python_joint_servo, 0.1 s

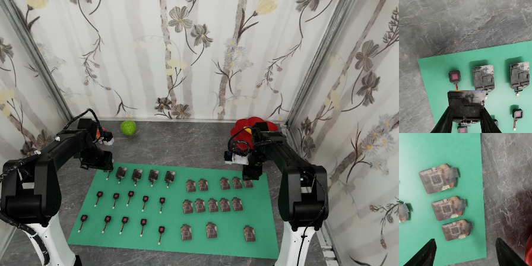R joints 3 117 92 -56 -9 -78, 421 -246 80, 13 17 -98, 98 -13 11, 70. L joints 6 111 83 -49 10 14, 412 322 79, 22 -14 -97, -18 -98 10, 33. Camera -99 -41 874, 67 -1 -74, 3 -100 4
right.servo_j([0.061, 2.036, 1.602, -0.977, -0.155, -1.364])
right.gripper.move(0.070)
left.servo_j([0.106, 1.934, 1.441, -0.855, 0.176, 0.237])
left.gripper.move(0.033)

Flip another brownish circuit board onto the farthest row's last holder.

right.servo_j([0.061, 2.107, 1.629, -1.052, -0.088, -1.439])
right.gripper.move(0.069)
left.servo_j([0.099, 2.019, 1.518, -0.971, 0.104, 0.207])
left.gripper.move(0.022)
